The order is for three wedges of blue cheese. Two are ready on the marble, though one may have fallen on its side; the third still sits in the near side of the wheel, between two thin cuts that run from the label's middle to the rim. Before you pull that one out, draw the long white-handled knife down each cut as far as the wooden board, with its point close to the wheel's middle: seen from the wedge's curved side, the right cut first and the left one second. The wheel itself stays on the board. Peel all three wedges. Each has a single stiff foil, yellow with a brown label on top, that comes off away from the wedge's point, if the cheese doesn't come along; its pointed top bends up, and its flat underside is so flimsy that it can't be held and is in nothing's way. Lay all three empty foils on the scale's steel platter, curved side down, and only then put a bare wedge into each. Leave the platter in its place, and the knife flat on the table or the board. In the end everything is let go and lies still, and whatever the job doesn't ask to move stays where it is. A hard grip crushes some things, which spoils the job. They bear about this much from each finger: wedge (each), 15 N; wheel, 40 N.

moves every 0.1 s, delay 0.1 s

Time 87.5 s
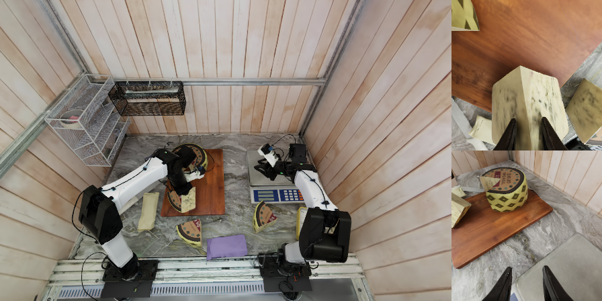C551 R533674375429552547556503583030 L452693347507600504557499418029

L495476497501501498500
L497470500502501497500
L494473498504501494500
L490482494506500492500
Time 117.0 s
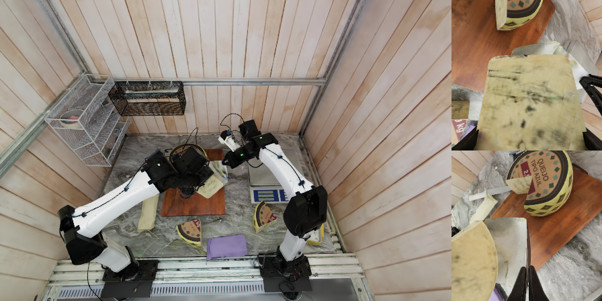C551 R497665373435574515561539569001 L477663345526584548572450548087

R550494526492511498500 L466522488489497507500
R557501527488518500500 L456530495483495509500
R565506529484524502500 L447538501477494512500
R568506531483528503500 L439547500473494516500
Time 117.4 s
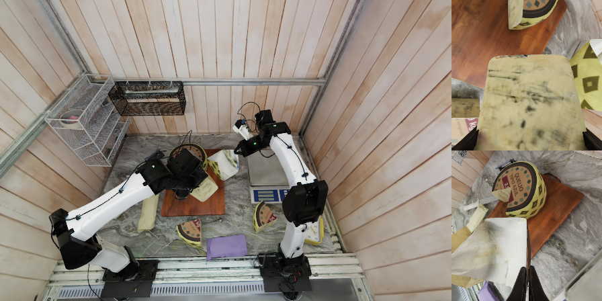C551 R512662384435573520567543561001 L471667345524587544571453553087

R568503531482530505500 L440555494468496518500
R567502530482530506500 L444558488465498518500
R567503528482531507500 L448556484465499516500
R567505527481531508500 L451552480467499514500
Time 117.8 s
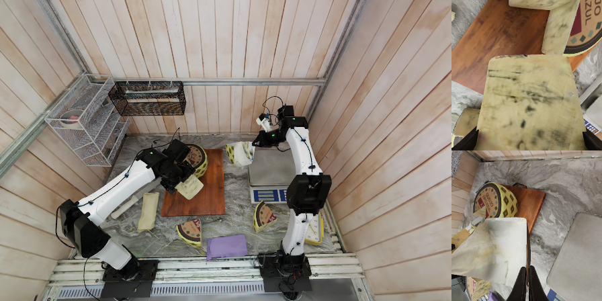C551 R533663396437572529577553534001 L455679353511595528570473566087

R567511524481531509500 L463548475472500511500
R566516523481531509500 L473547471477501509500
R562524519482529509500 L482547466480502507500
R558527517483527508500 L486546467482501506500
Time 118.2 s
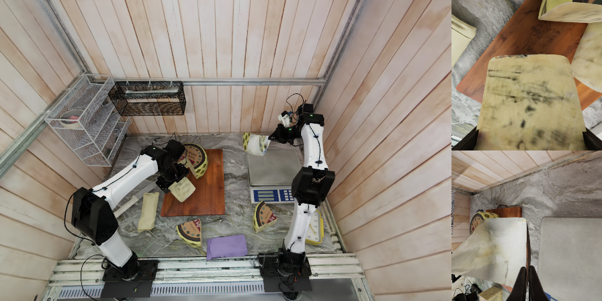C551 R554666406440571537577563504001 L446692356505599515569486571087

R540532510487520506500 L488539469484501505500
R525534505491513503500 L489532471485500505500
R513530501494508501500 L489522471485500505500
R509520501498506499500 L488516470484500506500
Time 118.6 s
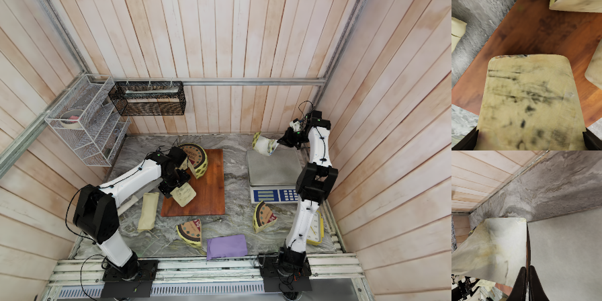C551 R565679409441572538571568482001 L446701355505599514571487570087

R509503502502505498500 L487513468484500506500
R509494501502504498500 L486513465483499507500
R509485500503504497500 L485513465483499507514
R508483498502504497500 L485513464483499507508
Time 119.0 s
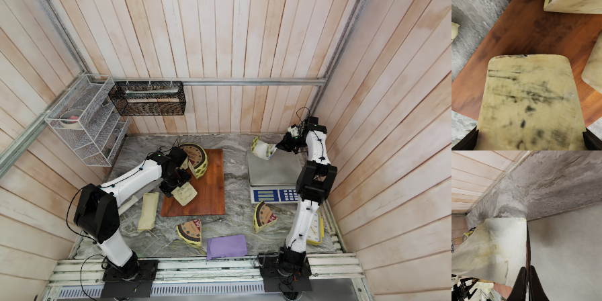C551 R565686410441572537570568480001 L447701357506599515571485569088

R508484497501504497500 L485512465483499507505
R508485496501504497500 L483513463482499508500
R507487496500503497500 L482512464482499508500
R506492497500503497500 L482512464483499508500
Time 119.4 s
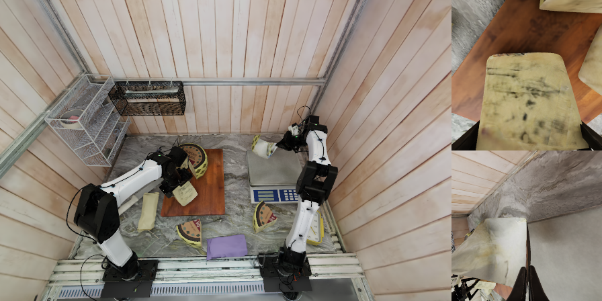C551 R565683410441571539570569481001 L448701357508598516570483569094

R505499498498502498500 L482512465483499508500
R505503498 L482511467484499509500
R504503499 L482509468485500509500
R503503500 L483508470486500508500
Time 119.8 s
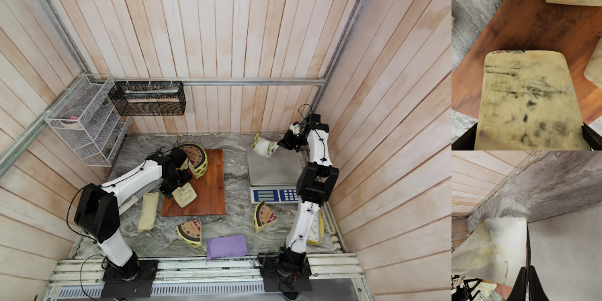C551 R566681409443572540571567480001 L447702355508599513570486570094

R501503501 L484506473487500508500
R500504501 L486505476489500507500
R499504501 L489503481491500506500
R499504501 L492500487494500504500
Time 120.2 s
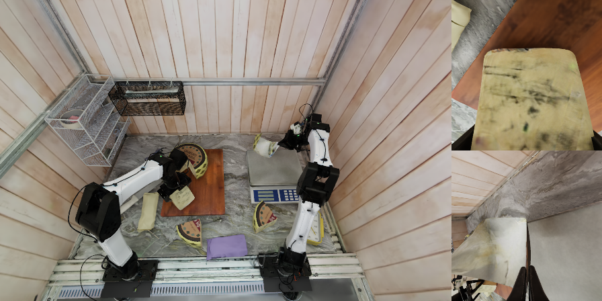C551 R567681409444572540571567479001 L445704351503600505571494570094

R499504501 L494499492497500502500
R499504501 L497499497
R499504501
R499504501 L501497503
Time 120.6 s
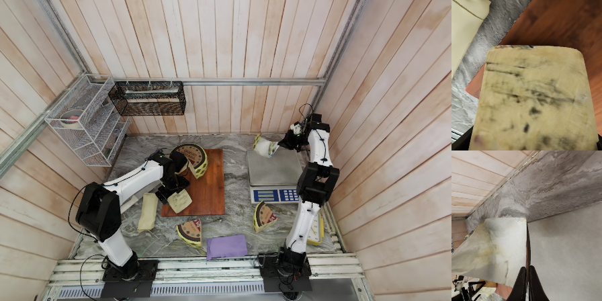C551 R567681409444572540571567479001 L443705347500600499571500571094

R499504501 L502497505
R499503501 L502497505
R500503501 L502497506
R499502501 L502497506
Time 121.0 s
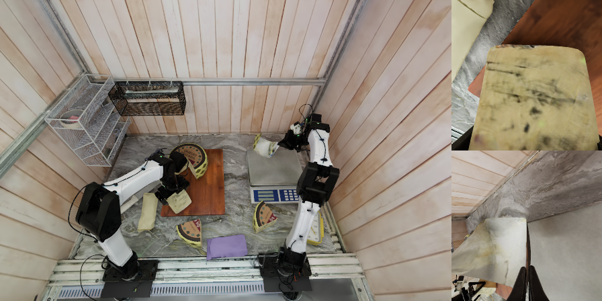C551 R567681409444573540571567479001 L443705347500600499571501571094

L502497506
L503497505
L502497505
L502498505
R499504501500499494500 L501493502
R498510502500499487500 L499489499
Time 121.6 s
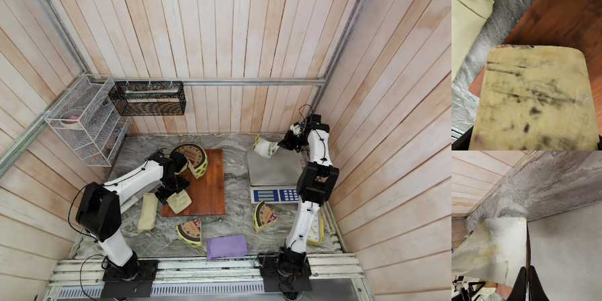C551 R567682409444573539571567479001 L443705347500600499571501571094

R498515502499499482500 L499477499
R496518501498498479500 L499466500
R498517499498499481500 L500457500
R503515499499500483500 L501452501
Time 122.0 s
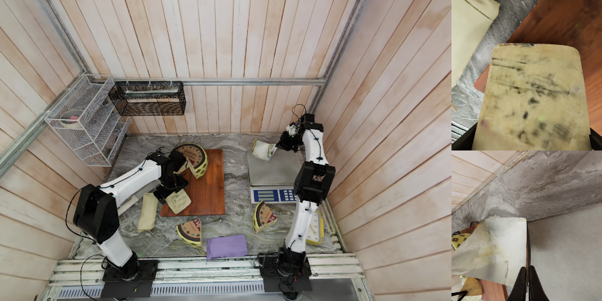C551 R565686410454580537581556480001 L442700346499600500571501571094

R506513498500501488500 L501455499502502499500
R506508498501501492500 L502458498502504499500
R505501499502501495500 L505466498504513498500
R503497498502500496500 L509472499507521497500
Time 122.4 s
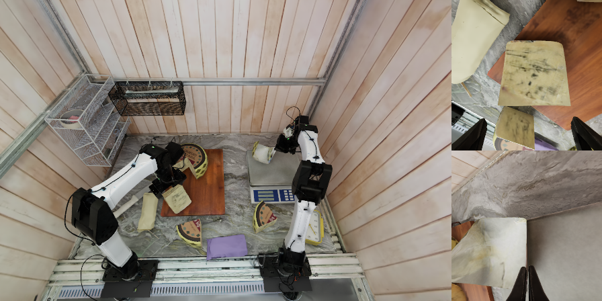C551 R566692410461585535585548479001 L441688346498600500572501570094

R502494497502500497523 L512477499510529496492
R502494497501500497523 L516479501513535495492
R501494496501501497515 L518481502514539495491
R501493497 L518484504515540495495
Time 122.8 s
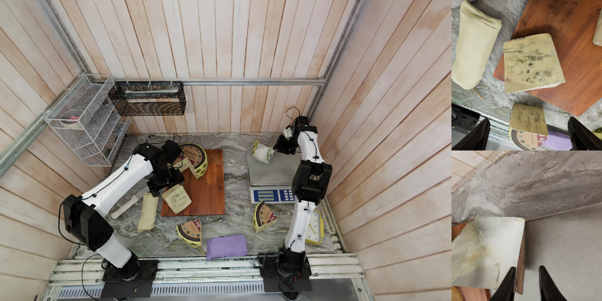C551 R566693411462585535586547480023 L441681343500600506586497550086

R502487495 L520485506515541495493
R503480494 L521484508516541494495
R506471490 L523483508517541494493
R510465486 L524483508517541493500
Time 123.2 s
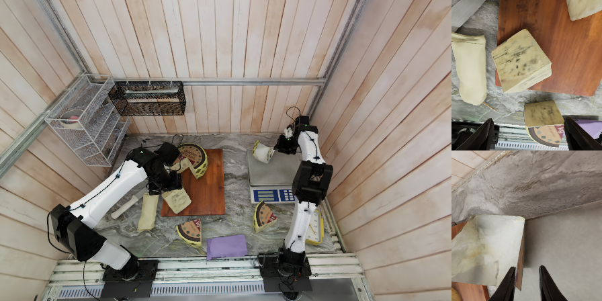C551 R567691409464586536587545479023 L442678342505599514599493515078

R510465487 L525482507516542493494
R511468487 L526482507516542493500
R505480477500494498500 L528481507516543492493
R499491467500488495500 L529481505516544491495
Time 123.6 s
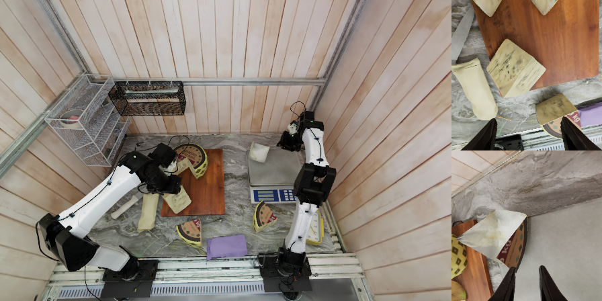C551 R569683407465586537588544481023 L443676341512597521597493478071

R493498447501477489500 L530479505516544491493
R491501433502469485500 L530479505516544490495
R491501427504463482505 L529478505516544490493
R491500428506459481505 L529478504516544490495
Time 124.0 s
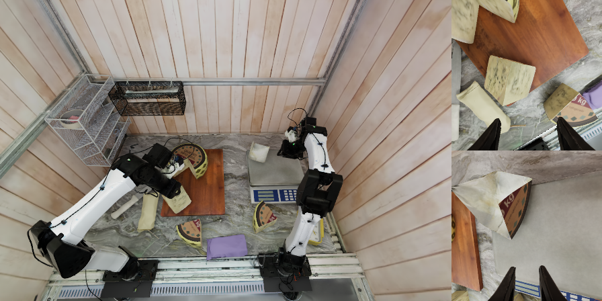C551 R566682390466589529593536500024 L446673340522595522582494443062

R491502428505457482500 L527479505515538490495
R491504427503456483500 L525479506514532490500
R491506426502455484500 L523481507512523490500
R490508424500455484500 L521482508510515489500
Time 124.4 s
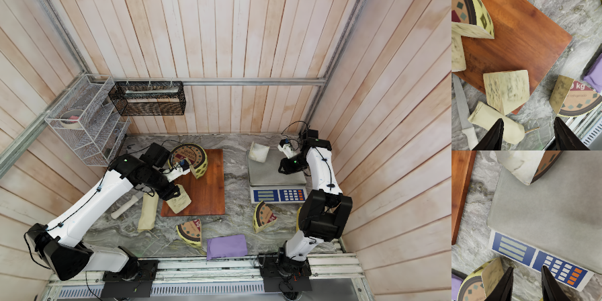C551 R564681368471593523590518540028 L449671339530593519559497419057

R489512422499455485500 L519482510508510489500
R489516422498455486500 L518483510508507489500
R490523423497455488500 L518484510507505490500
R491528424495455489500 L518484510507504490500
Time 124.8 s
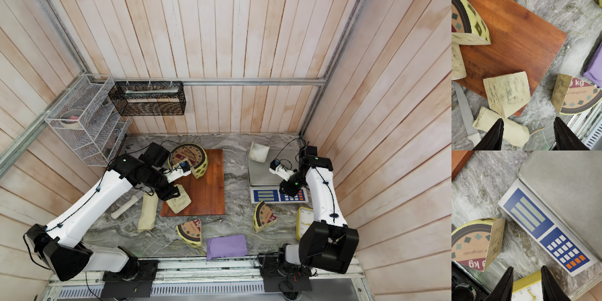C551 R559683345478596516566502575028 L449670339533593518553498415057

R492526436495462491500 L516485509506503491500
R494522448494468493500 L513487508505503492500
R497513468495480496500 L509490506504502495500
R498508481494488498500 L505494503503501497500
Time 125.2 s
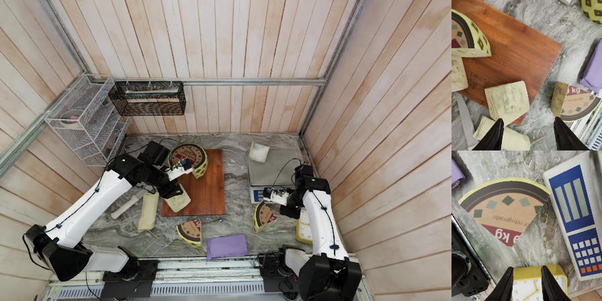C551 R557690328484598509535497593028 L453668340539589521550498413057

R499504488494494499500 L501497502
R498504490494497500500 L500500500
R498504490494499501500
R498503490494500501500 L499502499
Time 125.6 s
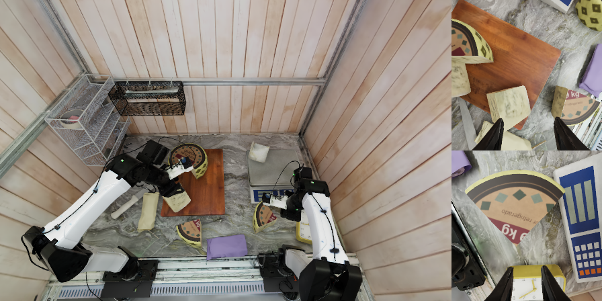C551 R557691326486599508528496596028 L454666341542588523549499413057

R498503491494500501500 L498502500
R498503493495500501500 L498502499
R499502496497500501500 L499502499
R499501498 L499502499
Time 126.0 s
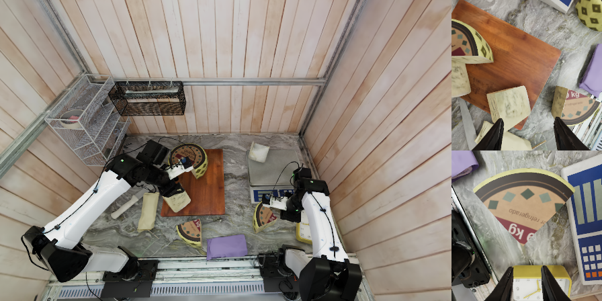C551 R556691324485599504528500596028 L454666341542588523549499413057

L499502499
L498502500
L499502500
L499502500
R497511500 L499502499
R495523499501501501500 L499502500
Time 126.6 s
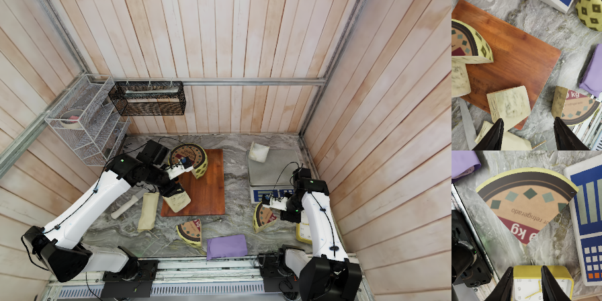C551 R556692323485599503528502596028 L454666341542588523549499413057

R495530501 L498502500
R496528507504502500500 L499502500
R496522513506502500500 L499502499
R495519515507502500500
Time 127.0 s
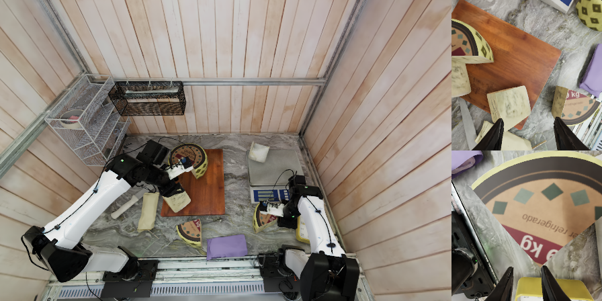C551 R554702320484599498527506596028 L454666341542588523549499413057

R492511515506502500500
R489505515505502500500
R485498513504502501500
R484494511503502501500
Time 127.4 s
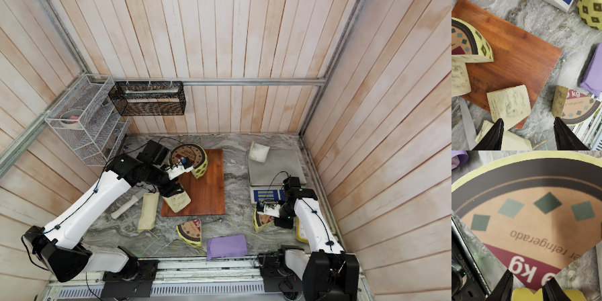C551 R552706322486599501527503596028 L454667341541588523550499413057

R483491510502503502500
R482487511502503502500
R481485512503503503500
R481483512503503503500
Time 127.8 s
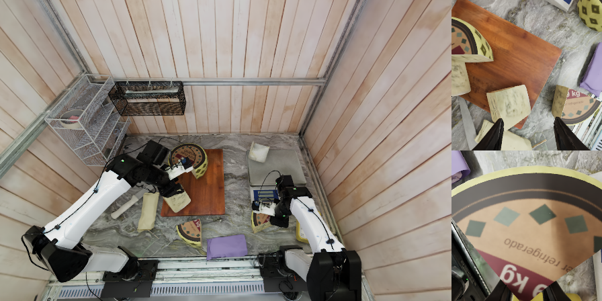C551 R548705323487599501527502596028 L454667341541588523550499413057

R482484511502503503500
R481484511502503503500
R480485512503503503500
R479486512503502503500
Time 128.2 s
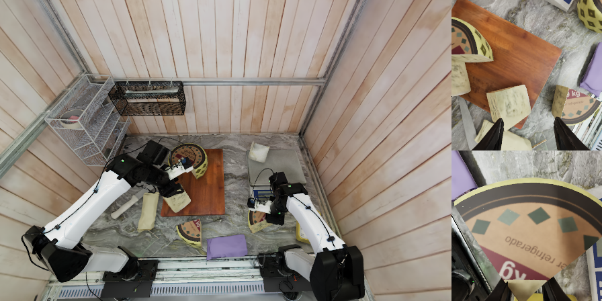C551 R544702324487599500527503596028 L454667341541588523550499413057

R479487513503503503500
R479488513503503503500
R479489514503503503500
R478490514503503503500
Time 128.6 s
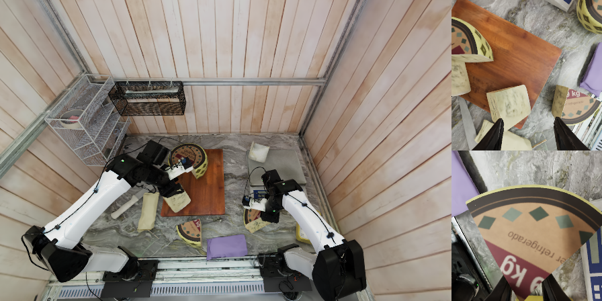C551 R538700326487599500527503596028 L454667341541588523550499413057

R478492514503503503500
R478493514504503503500
R479493514504503503500
R479493514504503502500
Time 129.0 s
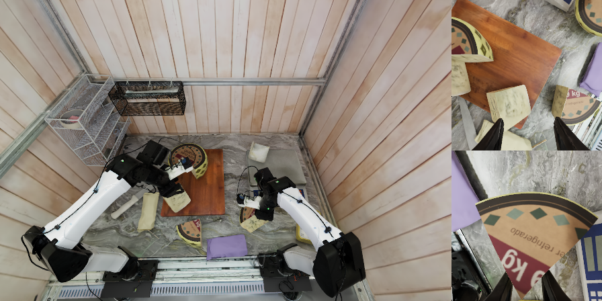C551 R533698327486599500527503596028 L454667341541588523550499413057

R484487513503503502500
R489482511503503502500
R494475509503503502500
R496472507503502501500
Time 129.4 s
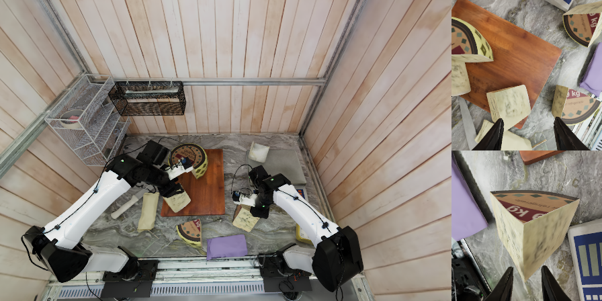C551 R529696329485599501528503596028 L454667341541588523550499413057

R499473514504506499500
R501475522505510497500
R505471537507518493500 L521509499499509500492
R509466550509525490500 L543519498499519501492
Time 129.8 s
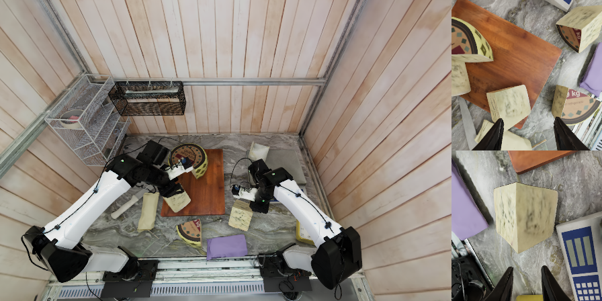C551 R528689333487599504532500595028 L454667341541588523549499413055

R512463560513530489500 L561528497499527500490
R515466562514533488500 L570532499500532499494
R519473563516536488500 L572528500502532496500
R520478566517538488500 L574523499504533494500
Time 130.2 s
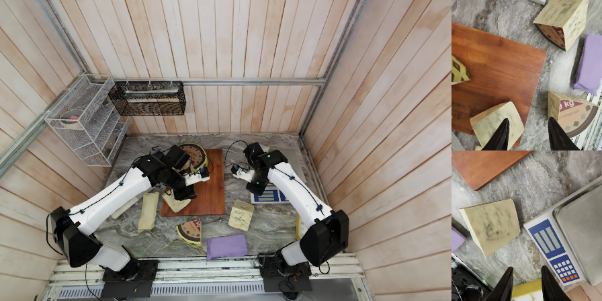C551 R530679350499599515554488583028 L469678338541591508528496404045

R522484569520539489500 L575522497504534493500
R522487572523540489500 L574523495503534493500
R523489574526541490500 L573525493502534493500
R521488578529541490500 L572527490502534493500
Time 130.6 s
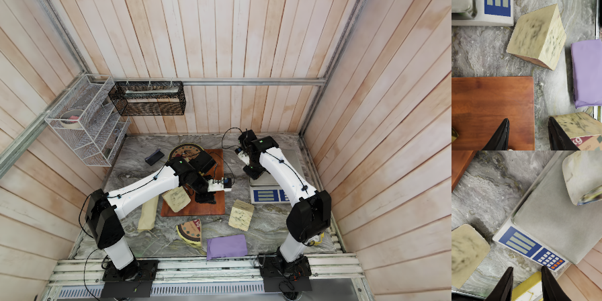C551 R535677368518595524576470559028 L490687337543590495497496400045

R522486580532542491500 L551518492501525494500
R523484580534542491500 L530508493501516494500
R524483578536541492500 L512499496500509495500
R525482576538540492500 L509496498500506496500
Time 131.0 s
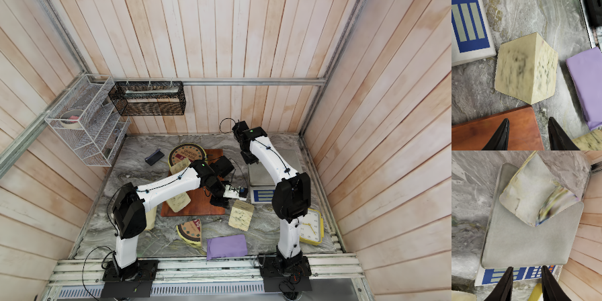C551 R539677389539586534586453520028 L503694335543589487476497403045

R524482564535535493500 L508496499500504496500
R522482552531530494500 L507496500500504496500
R518483531522521495500 L506498500499503497500
R515484516516514496500 L505499500
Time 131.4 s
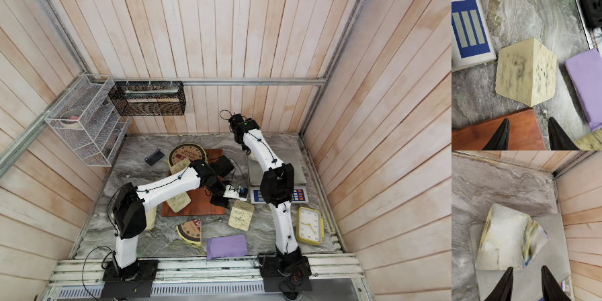C551 R543676407554573541584448481028 L504693335545588486473498404045

R512486507510508496500 L504501500
R510488506508506497500 L501504500
R509488506508505497500 L499505500
R508489506507504498500 L499503500
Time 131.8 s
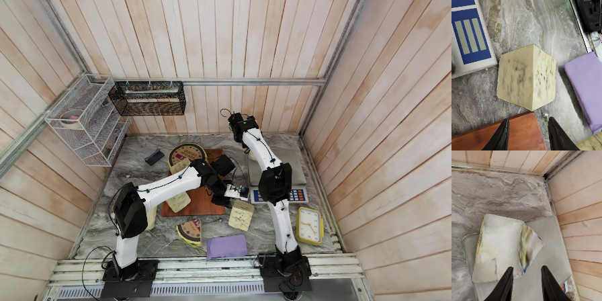C551 R544675408558570542581448474028 L506693335546587484471498404045

R507490506507504498500
R504492506505502499500
R502493505504501500500
R499496504
